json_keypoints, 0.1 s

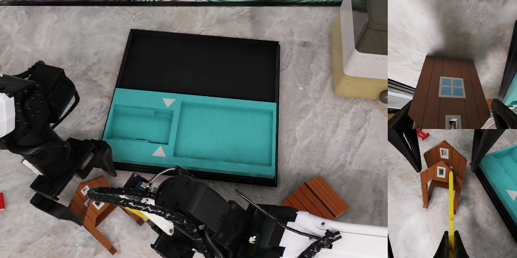R 174 58 91, 33 62 -71, 88 -47 1, 6. L 221 166 77, -22 -40 -89, 88 -47 -1, 92. Camera -24 -11 731, 50 1 -87, 1 -100 -1
{"right": {"points": [133.8, -15.8, 176.8, 162.4, 64.3, 91.2, 185.2, 52.2, 91.3]}, "left": {"points": [247.7, 214.2, 183.4, 270.5, 139.7, 76.4, 171.8, 192.1, 77.2]}}

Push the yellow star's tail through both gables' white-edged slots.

{"right": {"points": [133.9, -15.9, 176.7, 165.0, 62.7, 91.0, 182.6, 53.3, 91.1]}, "left": {"points": [246.3, 209.4, 179.8, 272.7, 137.0, 72.0, 173.0, 189.0, 71.4]}}
